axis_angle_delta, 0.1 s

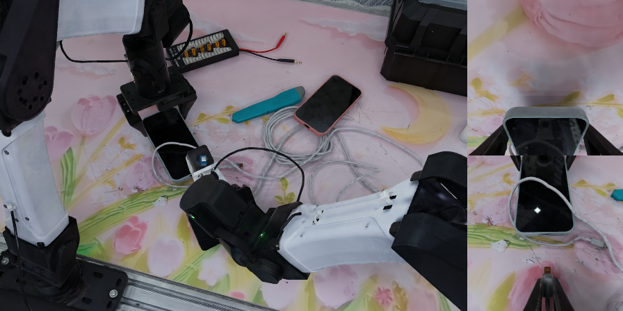R 181 118 39, 55 50 -67, 69 -73 2, 9. L 310 246 45, -8 -6 -100, 69 -72 -1, 74. Camera -126 -15 720, 50 15 -85, 26 -96 -1

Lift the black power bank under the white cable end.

right position: 0.0 0.2 0.2; rotation: 0.99 0.07 0.14 0.2; gripper: 0.0
left position: 0.0 0.0 0.0; rotation: 0.05 0.82 -0.57 0.1; gripper: 3.2
